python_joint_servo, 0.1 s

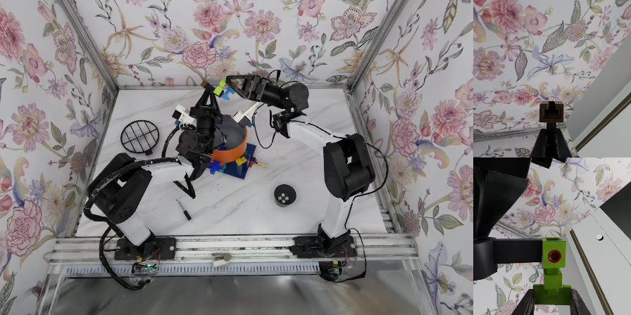R joints 24 107 76 69 -54 -100, 377 14 405, 9 93 37, -70 -20 68, 31. L joints -41 97 48 78 -32 -93, 396 78 339, 91 -9 41, -35 35 87, 7. Camera -159 4 903, 50 -1 -87, -1 -100 0
right.servo_j([0.416, 1.866, 1.331, 1.207, -0.940, -1.754])
right.gripper.move(0.031)
left.servo_j([-0.718, 1.692, 0.836, 1.355, -0.561, -1.616])
left.gripper.move(0.007)

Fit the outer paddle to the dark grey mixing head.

right.servo_j([0.437, 1.854, 1.295, 1.209, -0.917, -1.776])
right.gripper.move(0.000)
left.servo_j([-0.719, 1.694, 0.837, 1.352, -0.565, -1.614])
left.gripper.move(0.000)
